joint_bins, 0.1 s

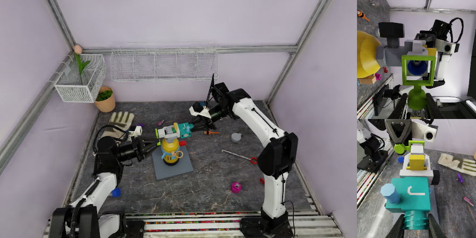R joints 23 118 118 -74 -57 -73, 348 -4 265, -19 84 -51, 97 23 2, 33. L joints 1 66 26 41 71 -92, 269 147 263, 32 -95 0, 2 1 100, 23. Camera -110 67 878, 63 -2 -77, -2 -100 0

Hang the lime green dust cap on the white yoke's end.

128 128 128 128 128 128 0 128 128 128 128 128 128 0
